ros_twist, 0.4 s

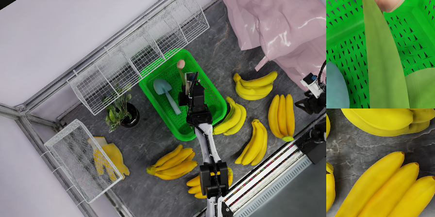R 180 -289 194, 44 30 -85, 6 -95 -30, 67. L 528 35 76, 70 -17 -69, -46 -85 -25, 4. Camera 336 292 1587, 12 -9 -99, -62 -78 0

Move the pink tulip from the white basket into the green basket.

right_twist: {linear: {x: 0.000, y: 0.000, z: 0.000}, angular: {x: 0.00, y: 0.00, z: 0.00}}
right_gripper: {position: 0.068}
left_twist: {linear: {x: 0.003, y: -0.005, z: -0.040}, angular: {x: 0.00, y: 0.01, z: 0.00}}
left_gripper: {position: 0.000}
